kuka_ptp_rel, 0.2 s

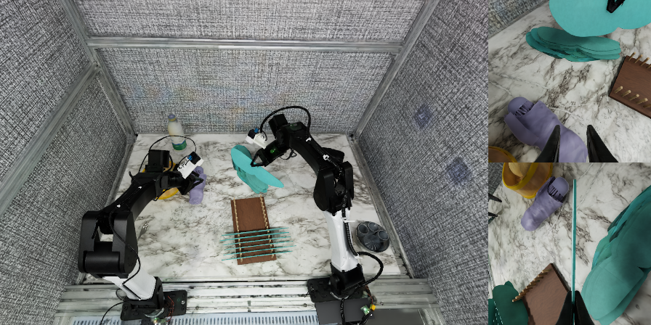R joints 16 133 123 -65 -40 -22, 452 -58 136, 1 67 -74, 69 -54 -48, 2. L joints -5 95 63 -20 38 38, 396 164 136, 42 -66 -62, -84 -55 2, 25. Camera -123 50 896, 61 -7 -79, -8 -100 3

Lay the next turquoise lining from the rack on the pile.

R: PTP_REL {A1 -2.78, A2 5.08, A3 3.24, A4 8.91, A5 -5.65, A6 15.67}
R: GRIP(0.0)
L: GRIP(25.5)
